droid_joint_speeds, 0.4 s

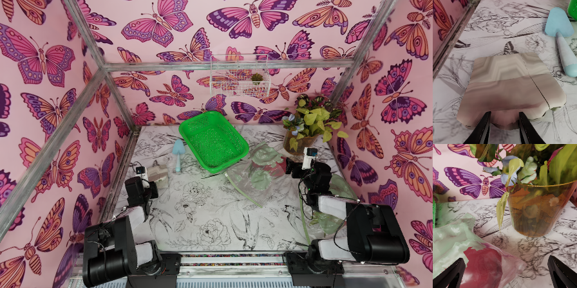R joints -3 81 23 40 -5 3, 387 -310 138, 95 4 -31, 1 -100 -8, 91. L joints 15 74 17 20 4 4, 315 376 64, 78 13 -61, 17 -98 1, 30. Camera -121 50 891, 63 1 -78, -1 -100 -2

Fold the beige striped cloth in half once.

[0.00, 0.00, 0.00, 0.00, 0.00, 0.00, 0.00, 0.00, 0.00, 0.00, 0.00, 0.00, 0.00, 0.70]
